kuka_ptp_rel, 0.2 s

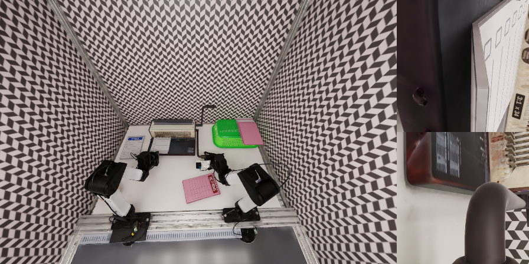R joints 25 88 20 46 -3 -77, 343 -131 89, 81 45 -38, 44 -4 90, 35. L joints -14 100 28 47 -3 -94, 405 213 55, 88 -17 -44, 45 -3 89, 2. Camera -126 -61 883, 65 -3 -76, -5 -100 0

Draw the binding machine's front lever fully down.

R: PTP_REL {A1 0.13, A2 6.50, A3 -1.14, A4 8.56, A5 0.48, A6 -0.26}
R: GRIP(34.3)
L: GRIP(0.0)
